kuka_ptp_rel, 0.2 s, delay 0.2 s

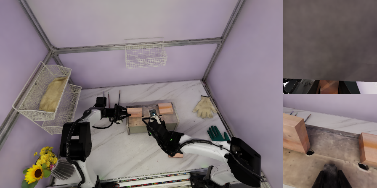R joints 53 89 51 2 38 19, 322 -26 164, 87 16 -47, 22 -97 8, 22. L joints -4 113 72 -22 85 -119, 374 110 177, -5 -100 -8, 100 -4 -4, 21. Camera -50 55 882, 63 -4 -78, -8 -100 -2

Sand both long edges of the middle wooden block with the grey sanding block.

R: PTP_REL {A1 -0.09, A2 0.58, A3 -0.62, A4 1.17, A5 -0.26, A6 0.11}
R: GRIP(0.0)
L: PTP_REL {A1 -0.02, A2 0.17, A3 0.46, A4 -1.28, A5 -0.15, A6 0.94}
L: GRIP(0.0)
